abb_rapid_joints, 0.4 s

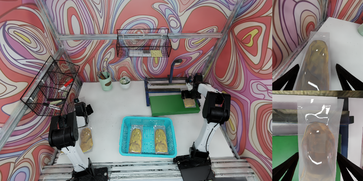R joints -18 112 81 -37 -5 -12, 432 -433 71, 39 -5 -92, -11 -99 1, 92. L joints 7 106 43 29 -13 -8, 441 400 49, 76 33 -57, 39 -92 0, 92. Camera -142 52 880, 65 -8 -75, -13 -99 -1
T_ROB_R: MoveAbsJ [-17.9,111.8,80.7,-36.8,-5.4,-11.9], vmax, fine, tool0;
T_ROB_R: g_MoveTo 91.6;
T_ROB_L: MoveAbsJ [7.1,106.0,42.6,28.8,-12.8,-8.0], vmax, fine, tool0;
T_ROB_L: g_MoveTo 92.2;

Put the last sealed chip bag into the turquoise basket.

T_ROB_R: MoveAbsJ [-18.2,111.9,78.6,-35.5,-5.0,-10.9], vmax, fine, tool0;
T_ROB_R: g_MoveTo 92.2;
